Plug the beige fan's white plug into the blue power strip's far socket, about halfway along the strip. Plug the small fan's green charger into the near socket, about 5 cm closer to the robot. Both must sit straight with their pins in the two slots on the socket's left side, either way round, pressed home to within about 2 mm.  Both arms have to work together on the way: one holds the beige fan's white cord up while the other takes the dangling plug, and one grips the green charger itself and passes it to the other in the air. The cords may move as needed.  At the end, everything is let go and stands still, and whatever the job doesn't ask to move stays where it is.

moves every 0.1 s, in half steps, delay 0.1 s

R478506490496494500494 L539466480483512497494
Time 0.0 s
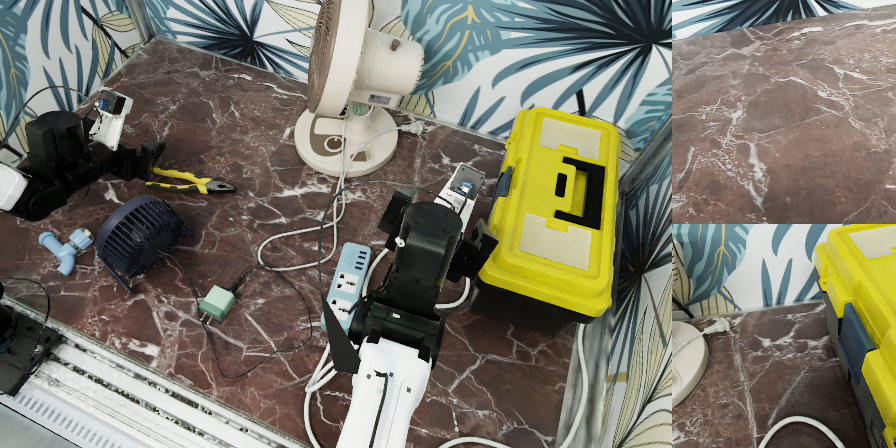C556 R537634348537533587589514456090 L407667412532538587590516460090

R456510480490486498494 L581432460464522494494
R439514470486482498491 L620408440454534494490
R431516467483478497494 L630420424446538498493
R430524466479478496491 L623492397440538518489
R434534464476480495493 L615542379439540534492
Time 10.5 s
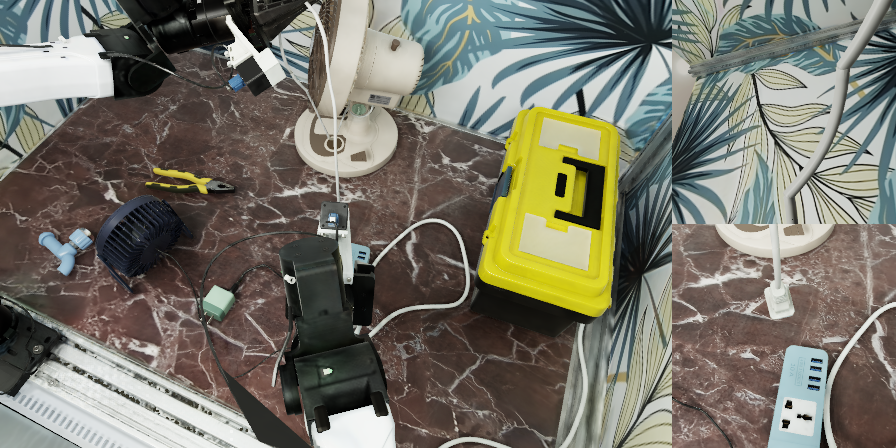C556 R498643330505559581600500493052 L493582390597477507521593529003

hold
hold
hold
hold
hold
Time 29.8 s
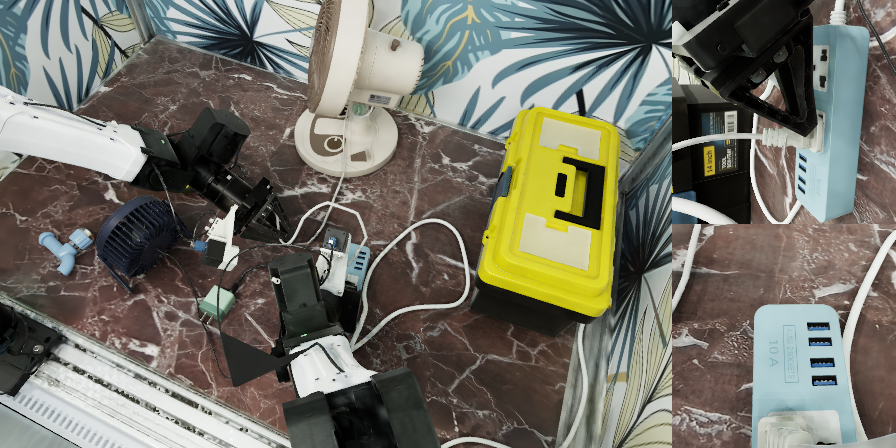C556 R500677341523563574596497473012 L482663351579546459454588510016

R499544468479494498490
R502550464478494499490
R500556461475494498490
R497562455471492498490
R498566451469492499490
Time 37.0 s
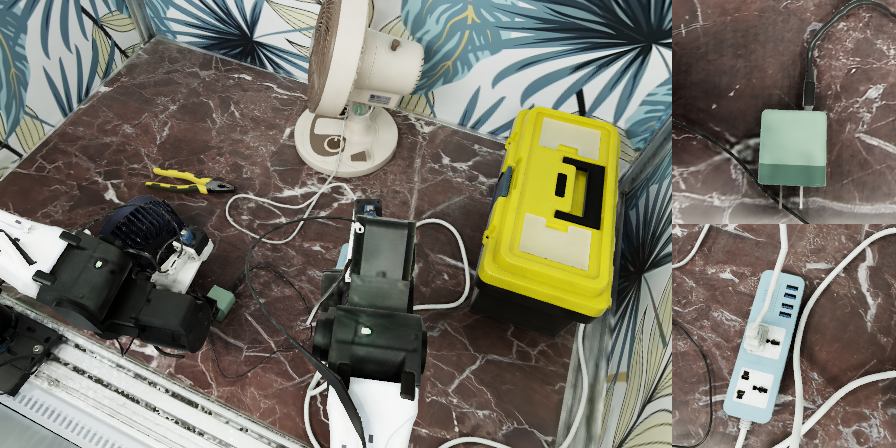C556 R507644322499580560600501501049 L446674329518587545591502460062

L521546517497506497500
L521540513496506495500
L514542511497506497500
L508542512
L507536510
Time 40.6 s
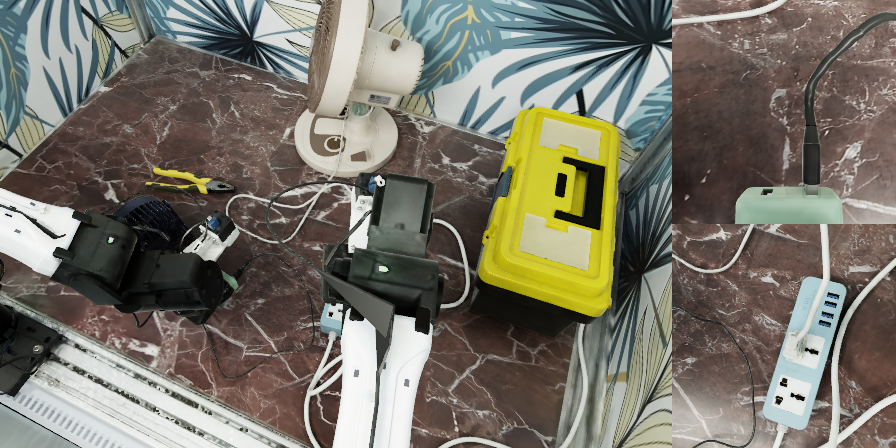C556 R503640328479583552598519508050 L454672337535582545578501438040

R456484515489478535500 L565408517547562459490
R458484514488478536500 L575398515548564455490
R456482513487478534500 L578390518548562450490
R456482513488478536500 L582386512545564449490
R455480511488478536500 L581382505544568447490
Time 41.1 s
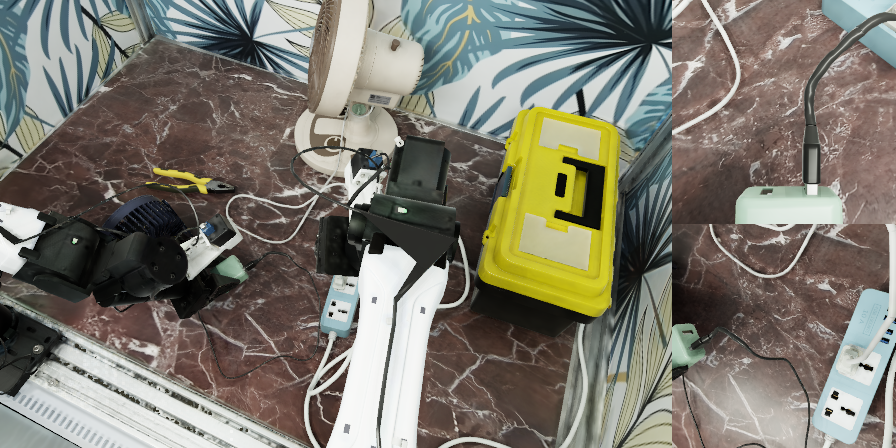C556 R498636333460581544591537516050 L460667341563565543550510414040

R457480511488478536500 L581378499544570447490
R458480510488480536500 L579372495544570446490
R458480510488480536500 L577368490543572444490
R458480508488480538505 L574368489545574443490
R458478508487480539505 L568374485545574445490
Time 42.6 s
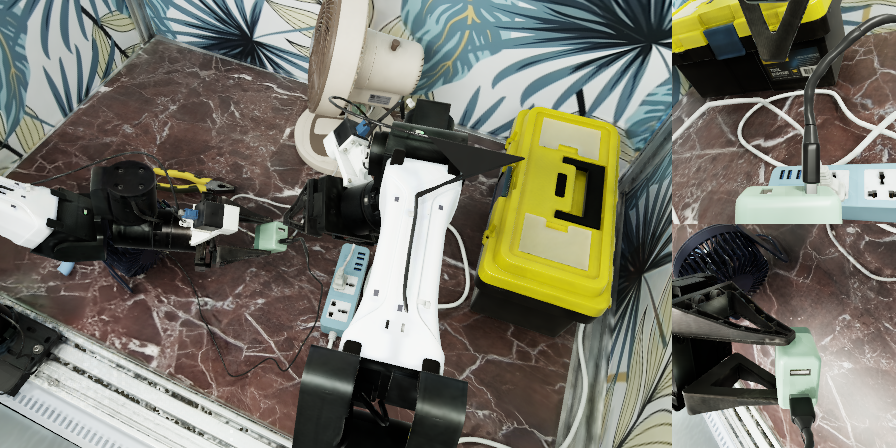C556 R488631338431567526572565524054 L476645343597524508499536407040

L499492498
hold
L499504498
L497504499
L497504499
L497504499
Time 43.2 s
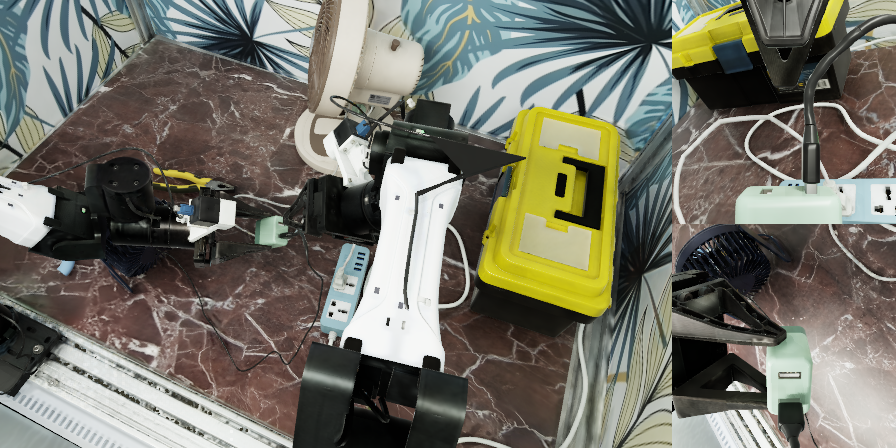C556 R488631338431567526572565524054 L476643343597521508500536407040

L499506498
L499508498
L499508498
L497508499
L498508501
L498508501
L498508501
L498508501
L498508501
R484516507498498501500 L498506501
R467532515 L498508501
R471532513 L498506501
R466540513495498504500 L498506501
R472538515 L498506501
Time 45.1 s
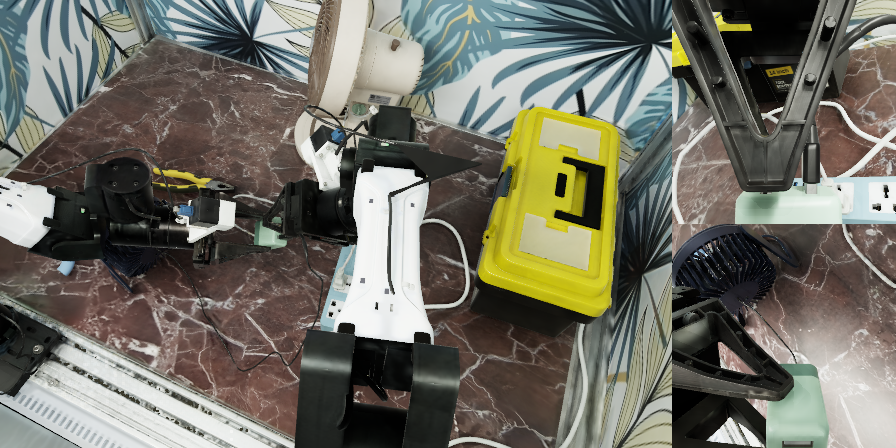C556 R479638342429566524570567525054 L476644342597522508499536407040

R486524504
R486524504
R483528501
R483530501
R487526501
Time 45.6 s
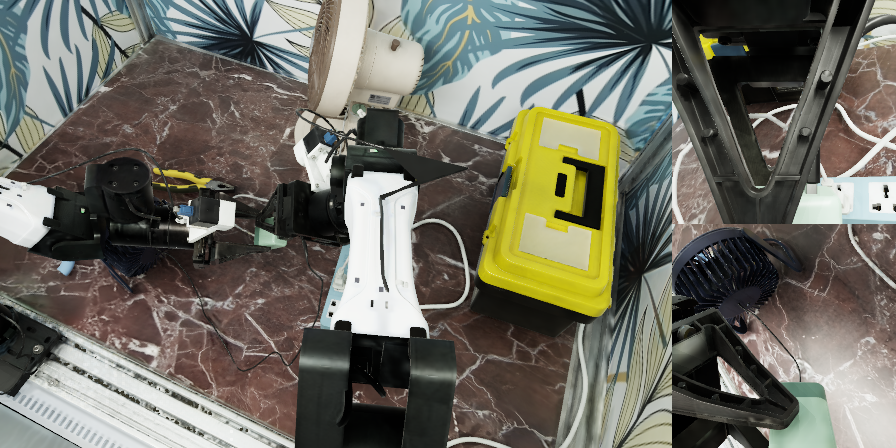C556 R477640343428565524569567525054 L476644342597522508499536407040

R494522501
R497520499
R497520497
R498518496
R498518495495500498460
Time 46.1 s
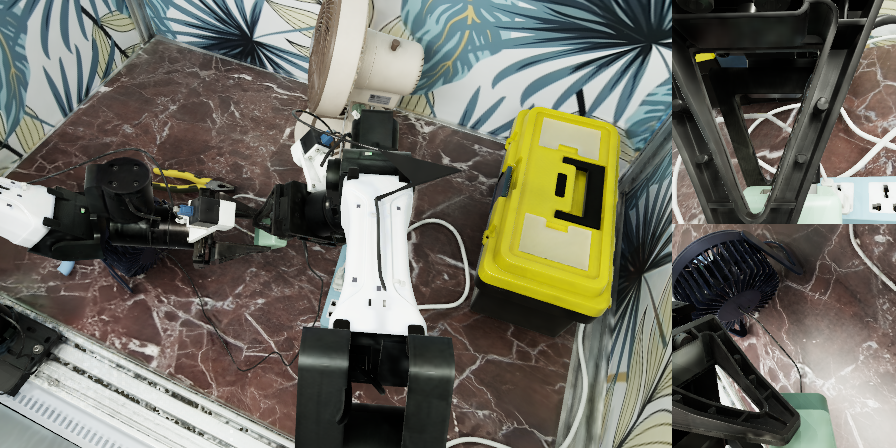C556 R476641344428565525570567525054 L476644342597522508499536407040

R498516496497500497460
R498510496497500499465
R491502495499498503476
R493500494499498503476
R494500496498498501476
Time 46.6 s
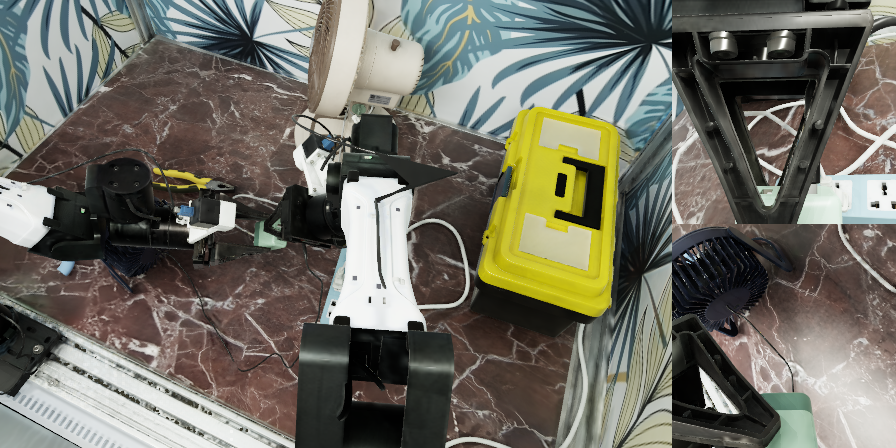C556 R477643344429566525571566524025 L476644342597523507499536407040

R494498496
R494500496 L501496502
R494498496
R494498496
R494498496
R494498496
R494498496
R494498496
R494498496 L501496502500500500527
R494498496 L500496500500500500527
R494498496 L500496500500500500524
R507498501
R511498504
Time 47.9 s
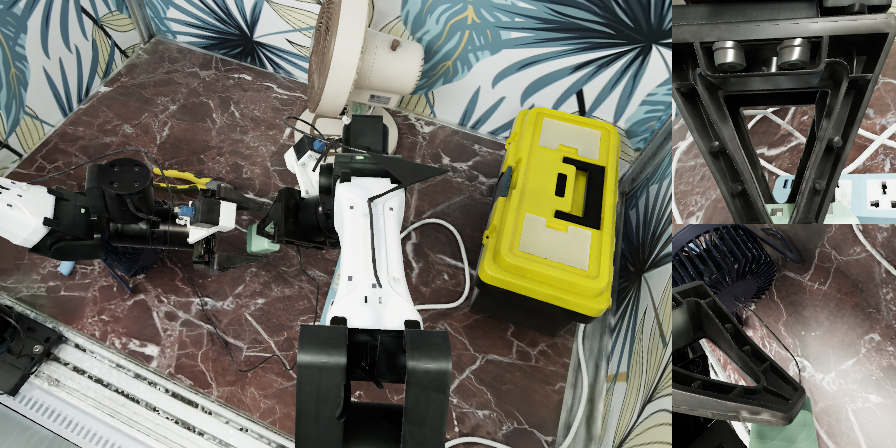C556 R475643343429567522570567525026 L476644342597523507499536407066

R509498505
R507498506 L464490498
R506498504 L428482495
R517506494490510483490 L415488492491504504500
R531512486479520463490 L422502493481508511500
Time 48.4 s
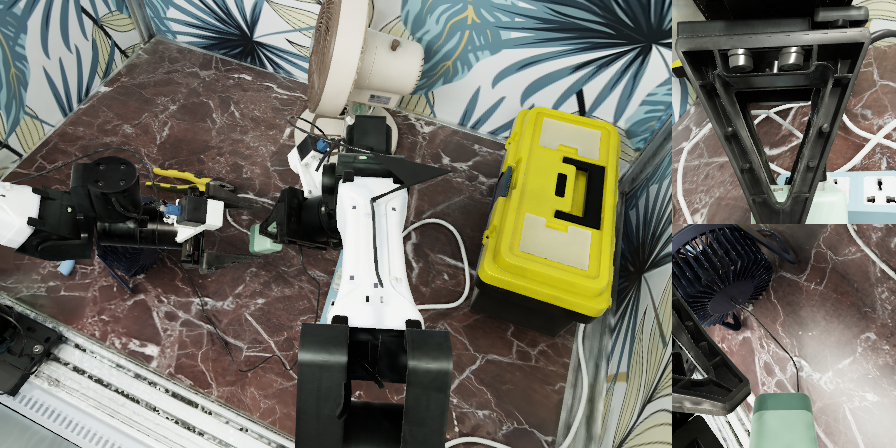C556 R476644343430567523571567523026 L469639341598520508500536407066

R545518478471528445490 L456534494465516524500
R553516476467530436490 L475564487451522537500
R559526471465532430490 L488572483442528541500
R567536468464536429490 L497560479438530538500
R574562465465534430490 L495548478451522528500
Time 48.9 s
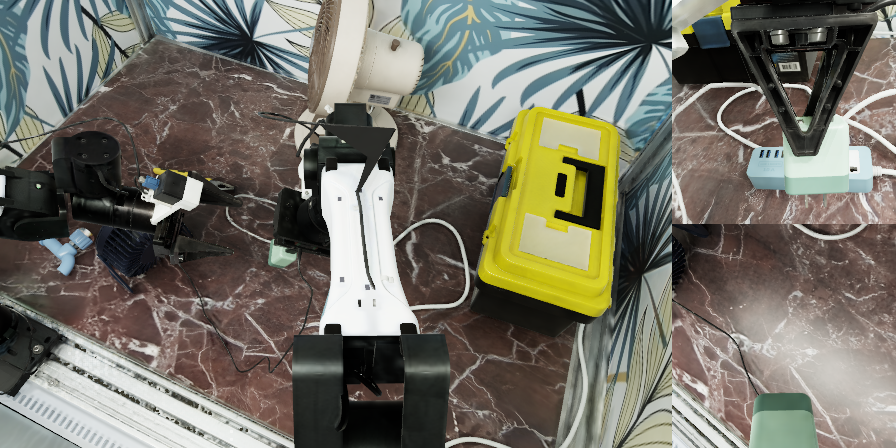C556 R483648339459590516591541499026 L465643343594533493488515402066

R580578462467532436490 L489536474467516519500
R584590462470530439490 L487524475479510512500
R582602459471528441490 L490516487486506508500
R560572473480520456490 L491514491490504507500
R540536491493512470490 L493512494492504506500
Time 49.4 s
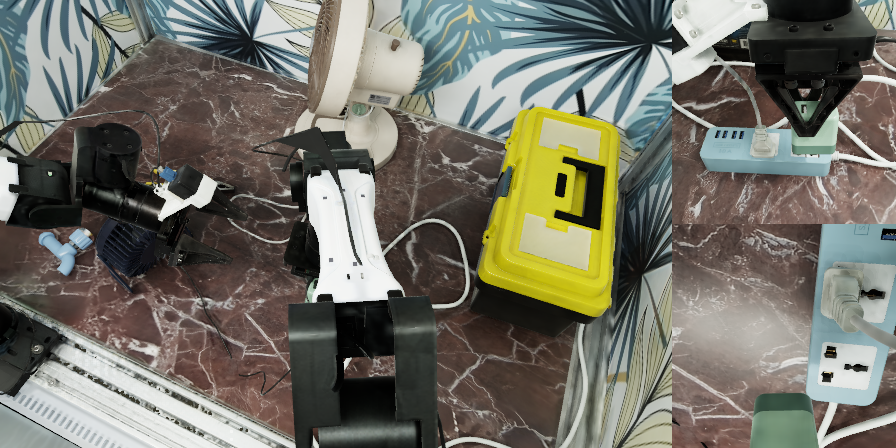C556 R494665331491600498597508478026 L465646340591538484482502402066

R522506505503506481490 L494510496494502505500
R515500504505502487490 L496508500
R512498501501500488490 L498504501
R509498500502500490490
R508498499501500493490
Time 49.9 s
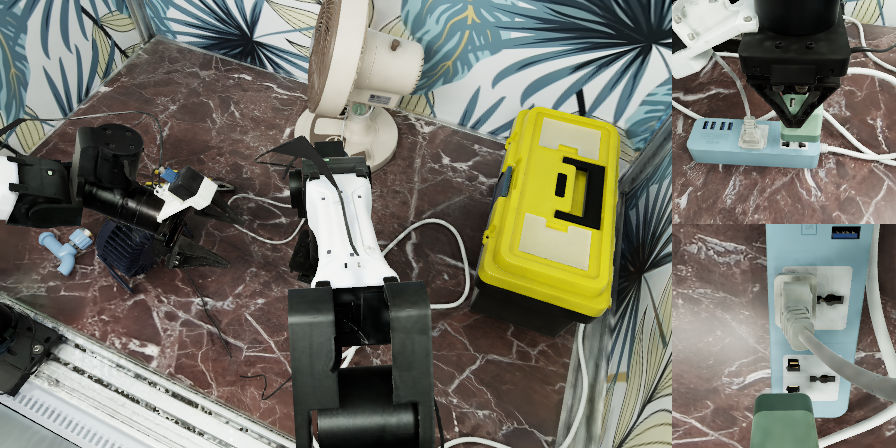C556 R497666332497600499597502475026 L464647340590539481481498402066

R506498499
hold
hold
hold
hold
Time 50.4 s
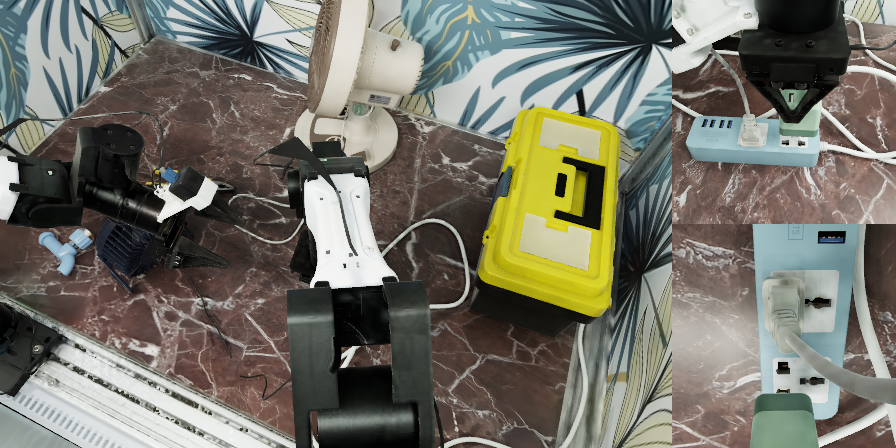C556 R497666332500600499597500475026 L464647340590539481481498402066

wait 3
R500506500
R502512504499500498490
R501516506
R501516508
R501520506
R501524506
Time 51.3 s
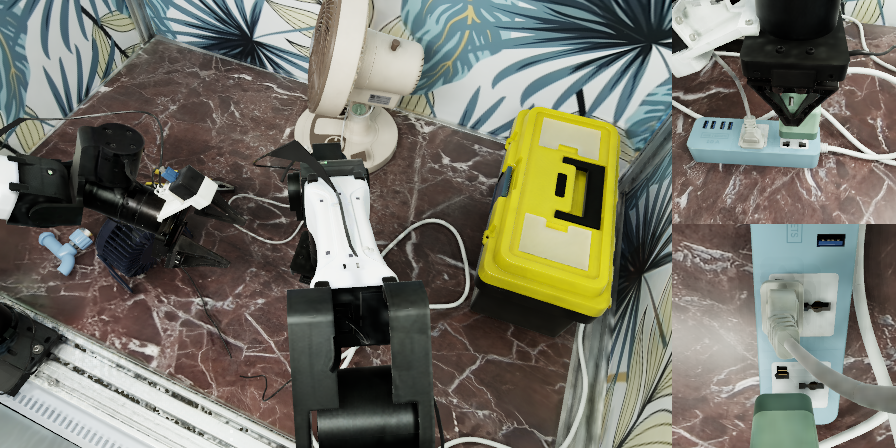C556 R498667332500600500597500475026 L464647340590539481481498402066

R500526504
R500522504
R500518504
R500514504
R500512504
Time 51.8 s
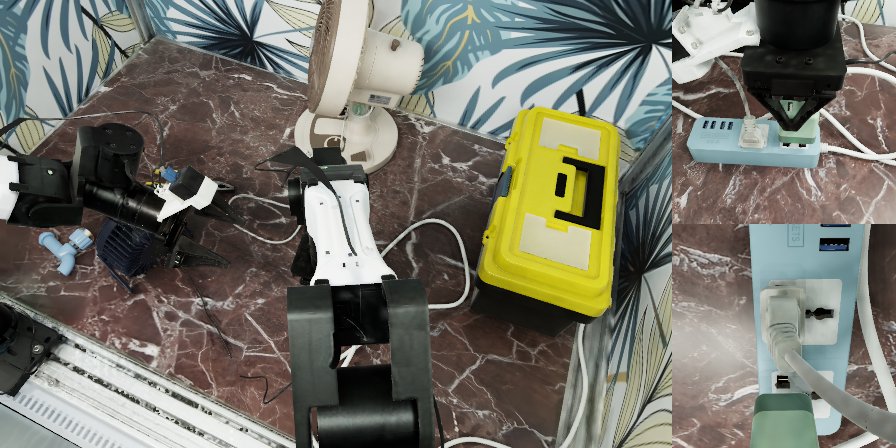C556 R498669332500600500597500475026 L464647340590539481481498402066

R501512502
R501512502
R501510502
R501506502
hold
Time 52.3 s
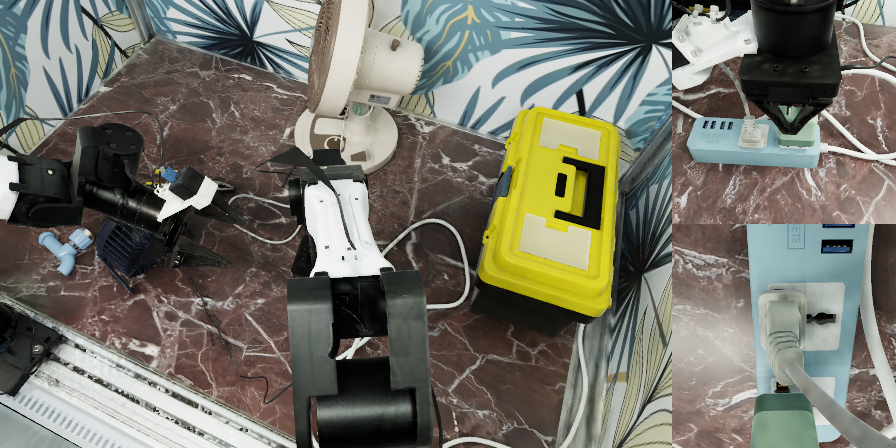C556 R498670332500600498597499475026 L464647340590539481481498402066

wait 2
R500502500497500499490
R500504500
R500506500496500500490
R498506501
R498506501
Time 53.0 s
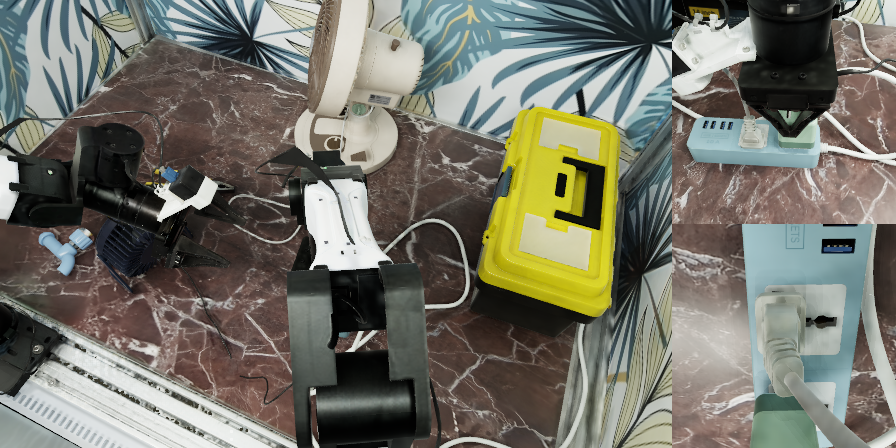C556 R498672332501600497597498475026 L464647340590539481481498402066

R498510501
R498510501
R498510501
R498510501
R498510501
R500508500
R499508498
R499508498
R499508498
R500504500
R500500500
R499496503
R500492504
R498492505
R498492505
R500492504
R500492504
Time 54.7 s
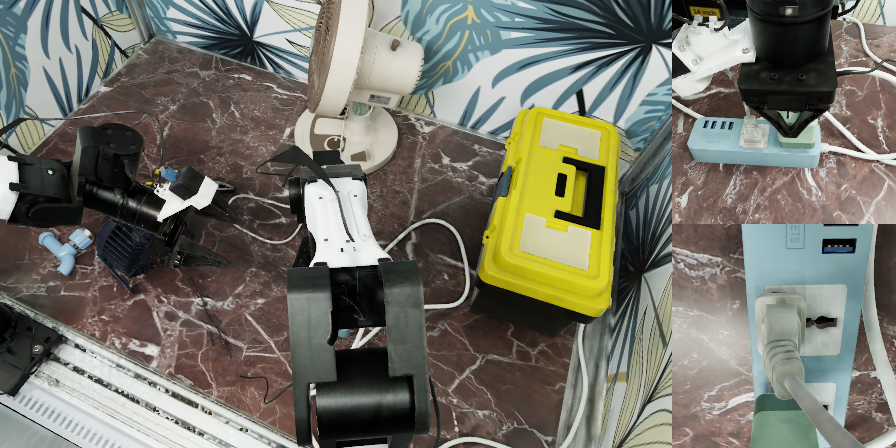C556 R498672332501600496597498475026 L464647340590539482481498402066

R500492504
R500492504
R500492504
R499494503
R499494503
R500496500
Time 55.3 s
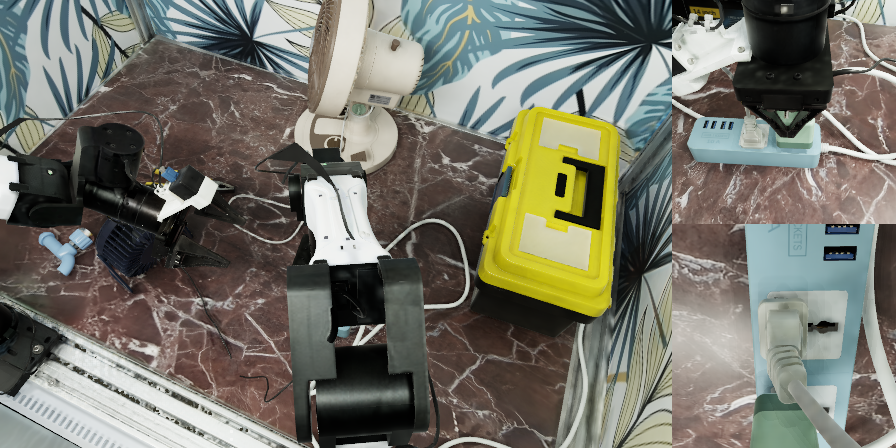C556 R498671333501600496597498475026 L464647340590539482481498402066

R499496498
hold
hold
hold
hold
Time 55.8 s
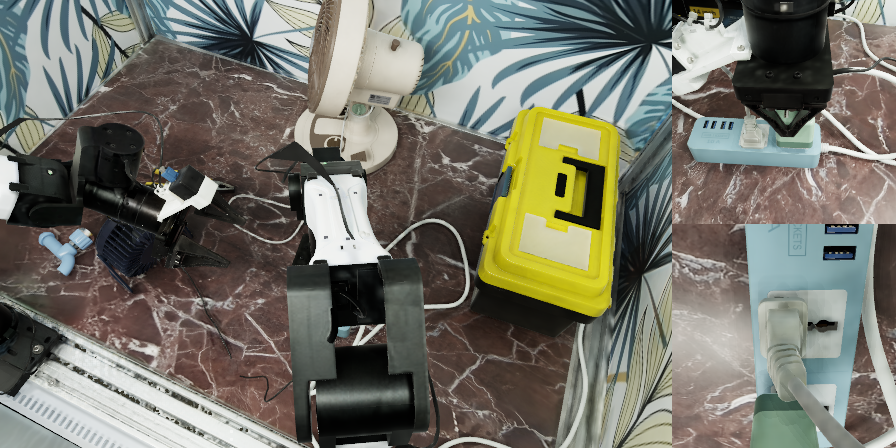C556 R498671333501600496597498475026 L464647340590539482481498402066

hold
R500502500
R500506500
R500510500
R500514500
R500514500
R501514497
R500514496
R499514494
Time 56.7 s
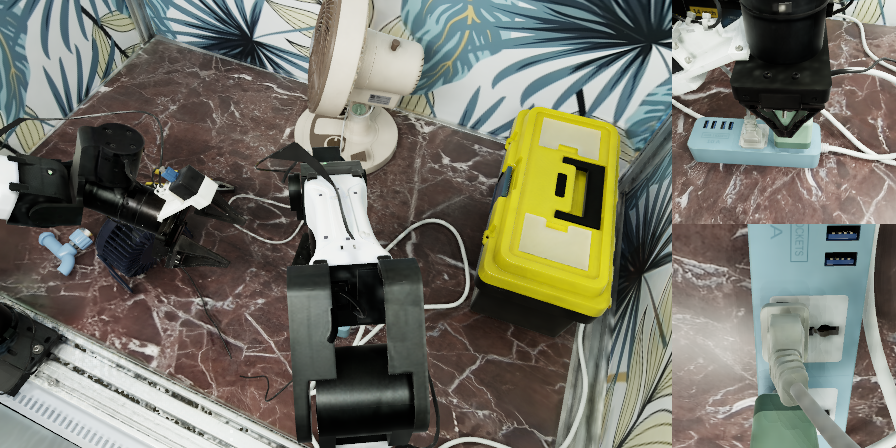C556 R498671334501600497597498475026 L464647340590539482481498402066

R499514494
R499512494
R500510496
R500510496
R500502496
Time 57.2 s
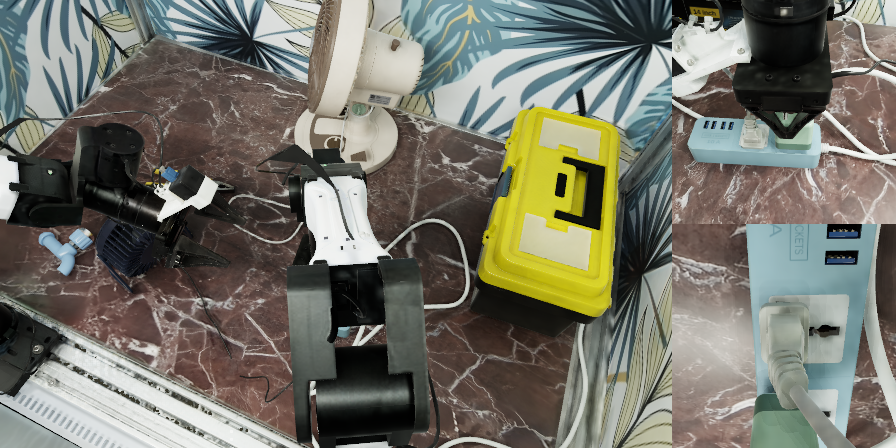C556 R498672333501600497597499475026 L464647340590539482481498402066

R500494496
R500488496
R500480496
R499484494
R498488496
R498490501
R498494501
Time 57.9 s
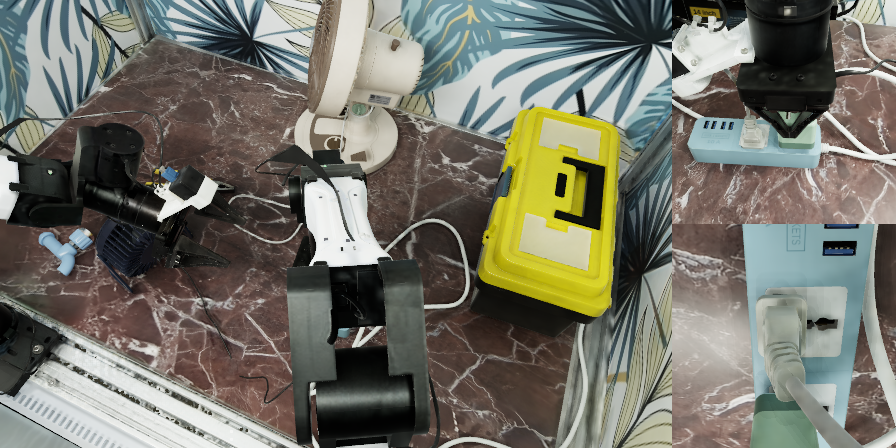C556 R498672332501600496597498475026 L464647340590539482481498402066

R499494503
R501494502
R500494500
R498494501
R498494501
R498494501
R501494502
R501494502
R499494503
R498494501
R498494501
R501494502
R501494502
R500496504
R499498503
hold
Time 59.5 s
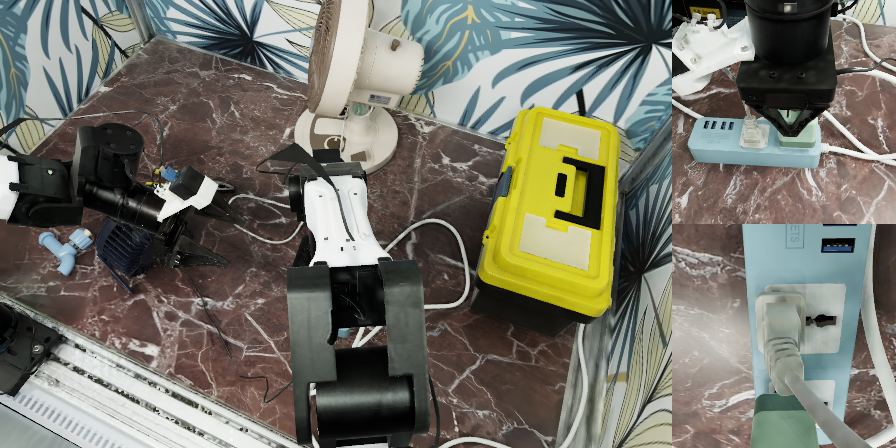C556 R498671332501600496597498475026 L464647340590539482481498402066

hold
R500500504
R500500504503502501490
R500500504
R500502504
R500502504
R500502504
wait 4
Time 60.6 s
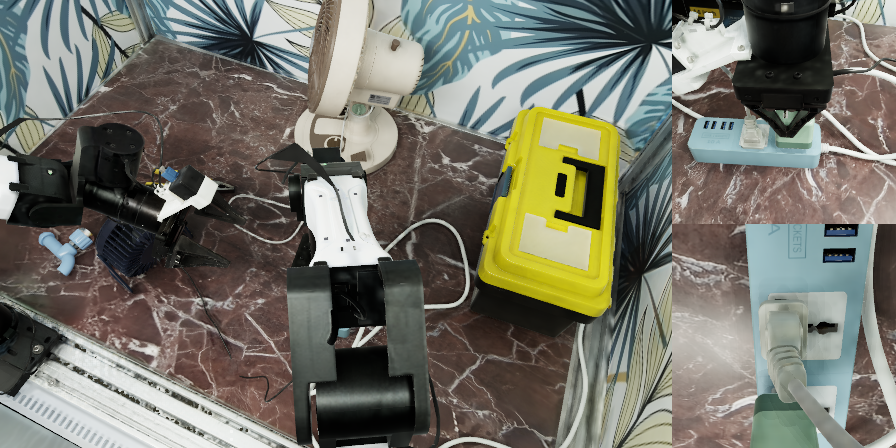C556 R498671333501600497597499475026 L464647340590539482481498402066

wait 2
R500502496
R499504494
R499504494497498499490
R500506491
R500508491
R500510491
R500512491
R499514492
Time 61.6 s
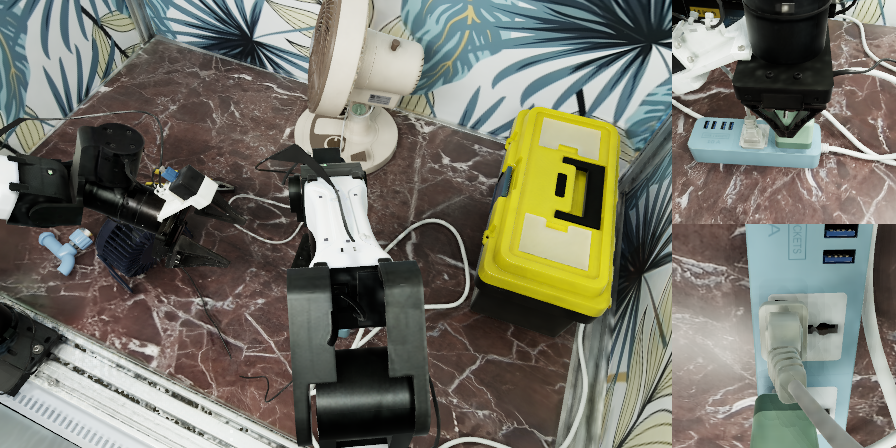C556 R498671333501600497597499475026 L464647340590539482481498402066

R499512494
R499510494
R499508494
R499508494
R499508494
R499508494
R499506494
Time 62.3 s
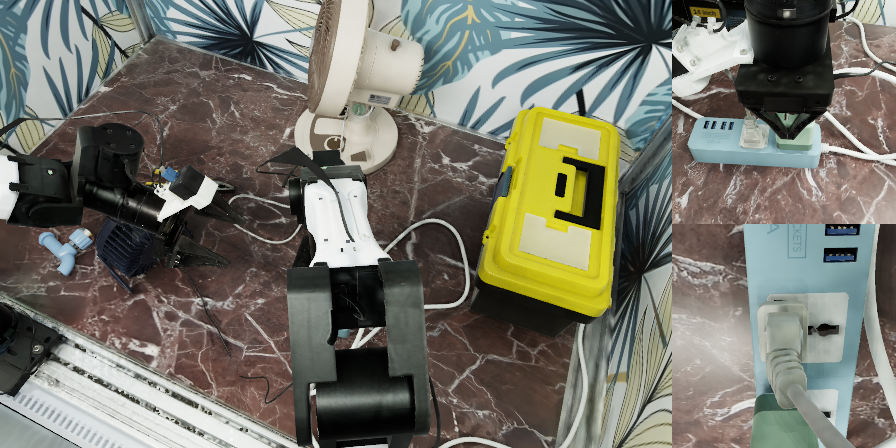C556 R498672333501600497597499475026 L464647340590539482481498402066

R500504496
R498504496
R498504496
R498504496
R498504496
R498504496
R498504496
R498502496
R501502497
R501502497
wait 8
R501508493496500500490
R502516490493502499490
R502514490493502499490
R502518486493502499490
R502522484491502500490
R503524481488502499490
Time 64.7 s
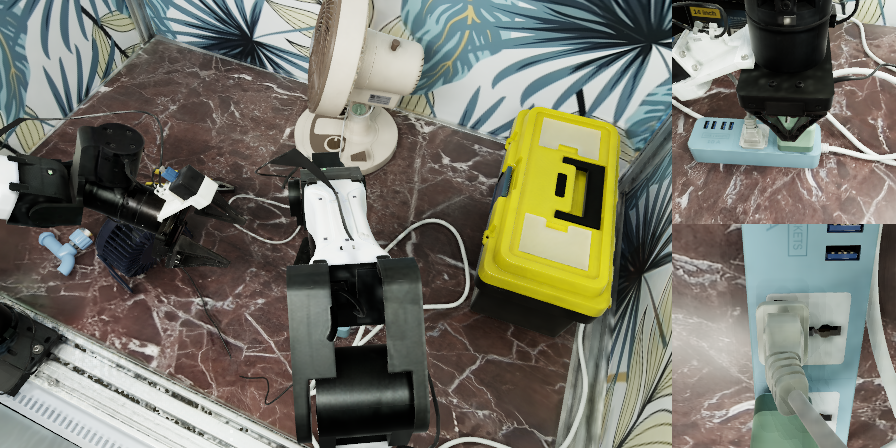C556 R498673333501600497597498475026 L464647340590539482481498402066

R502526479488502499490
R504528479487502499490
R503530477487502499490
R503530477487502499490
R503530477486502498490
R503530477486502498490
R503530477486502498490
R503530477487502499490
R503530477487502499490
R503530477487502499490
R503530477486502498490
R505530476486502498490
R503530477486502498490
R502512490494502501490
R499494503503502501490
R499494503501502502522
R501496502500502500522
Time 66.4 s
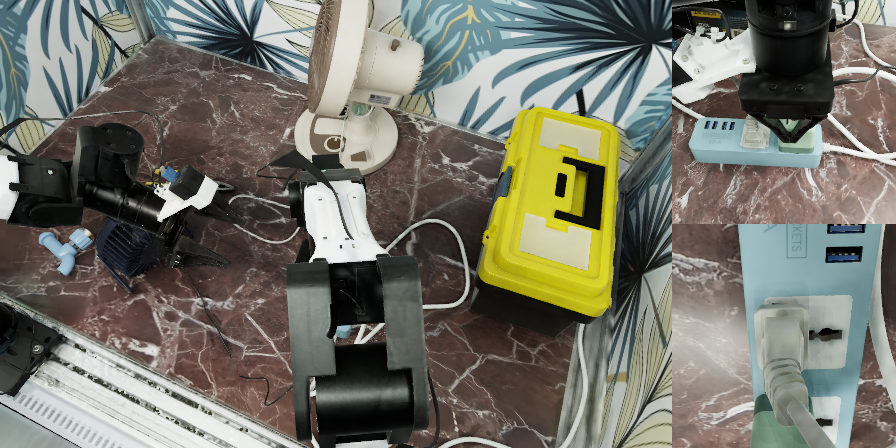C556 R498674332501600496597498475027 L464647340590539482481498402066

R501496502500502500519
R501494506
R500490509
R500490511506502499500
R500464511506502499500
R500438511506502499500
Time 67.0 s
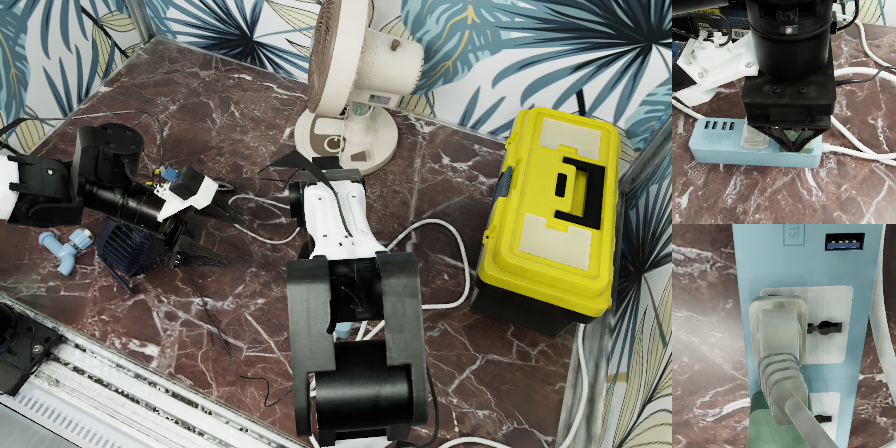C556 R498674331501600493597497475045 L464647340590539482481498402066

R500416509507502501500
R500408504507502501500
R503412488517500499500
R506420475528500494500
R508428464540500491500
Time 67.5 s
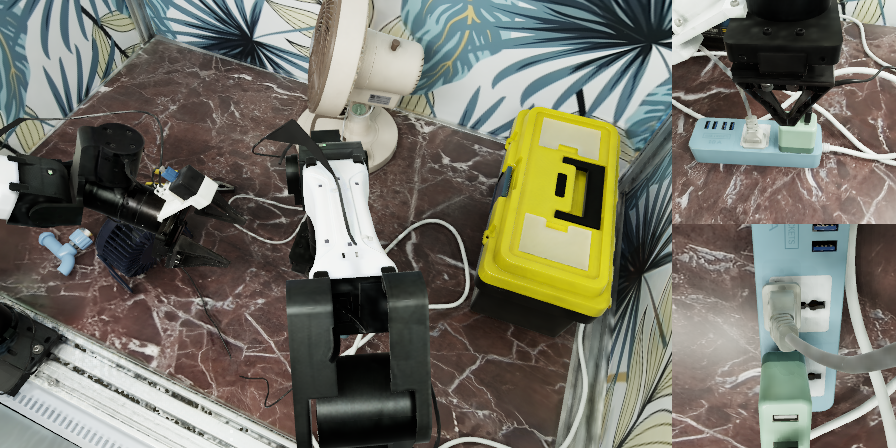C556 R497660332501600500597499474045 L464647340590539482481498402066

R513436459545500489500
R517444464549502487500
R519446474551504486500
R515462493539504489500
R513476510527504492500
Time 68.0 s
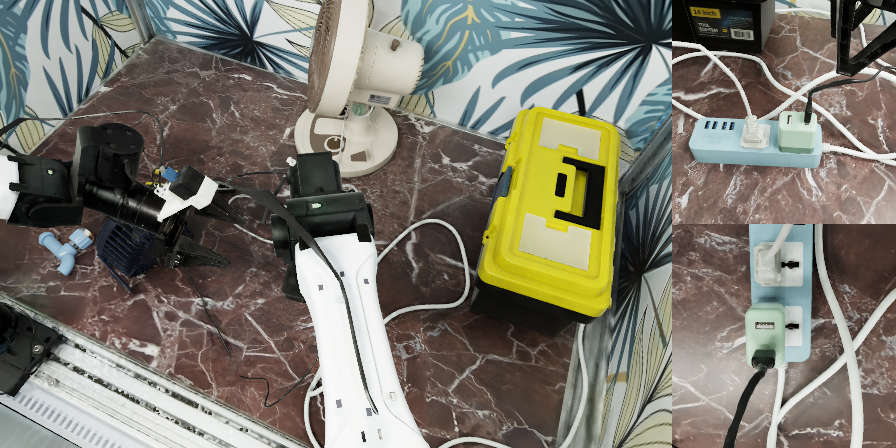C556 R498649321505597525597501476045 L464647340590539482481498402066

R509490520515504493500
R506498519511504495500
R506496517509504496500
R506494517509502496500
R505494515509502496500
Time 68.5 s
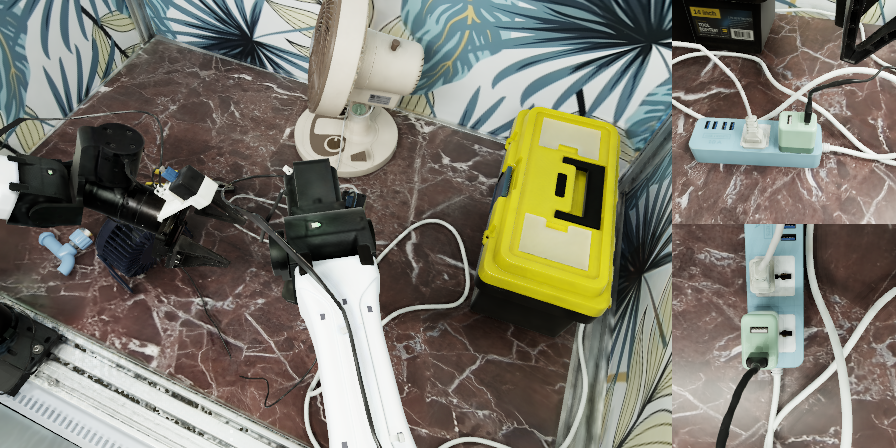C556 R499648322507596529597500475045 L464647340590539482481498402066

R502496510507500497500
R501498506
hold
hold
hold
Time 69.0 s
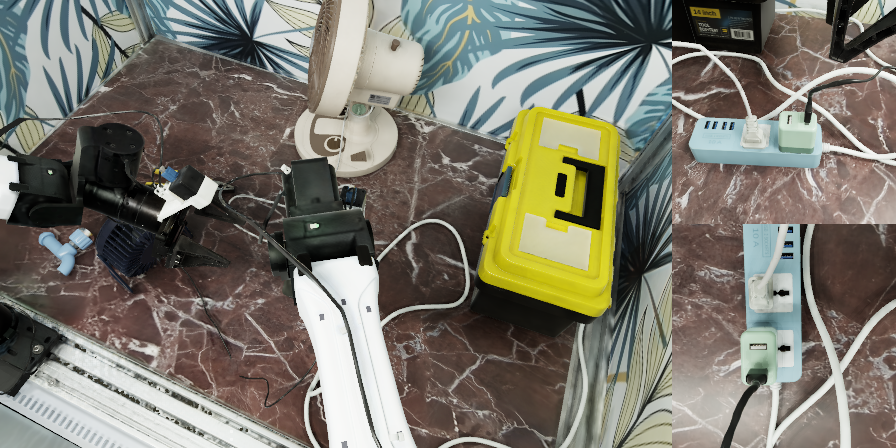C556 R500648323509595531597499475046 L464647340590539482481498402066

hold
hold
hold
hold
hold
hold
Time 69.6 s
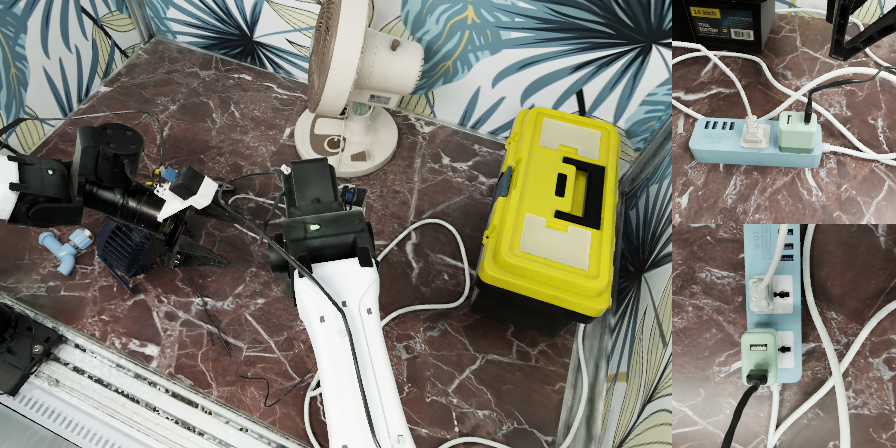C556 R500648323509594532597499475046 L464647340590539482481498402066

hold
hold
hold
hold
hold
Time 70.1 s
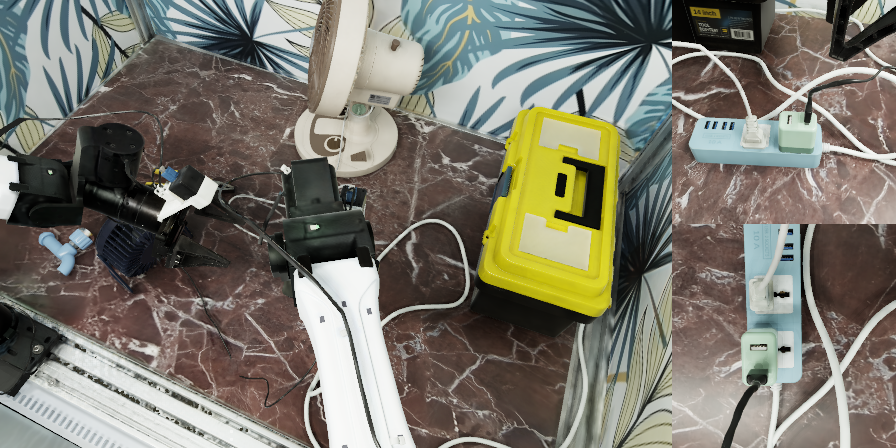C556 R500648323509594532597499475046 L464647340590539482481498402066

hold
hold
hold
hold
hold
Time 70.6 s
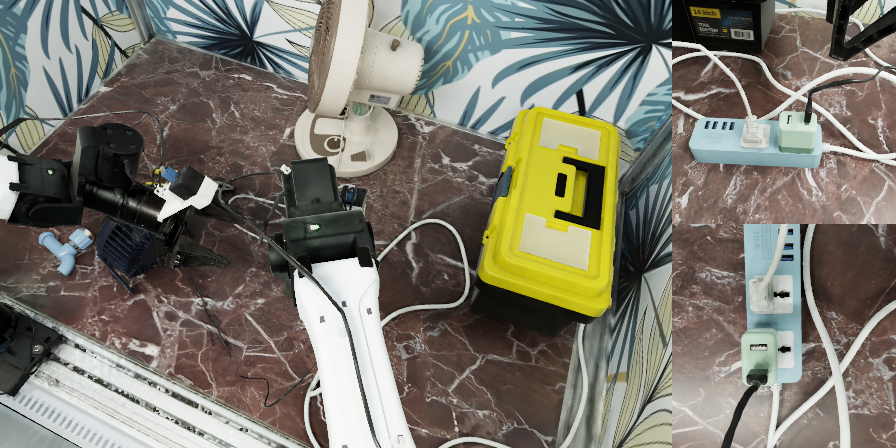C556 R500648323509594532597499475046 L464647340590539482481498402066

done
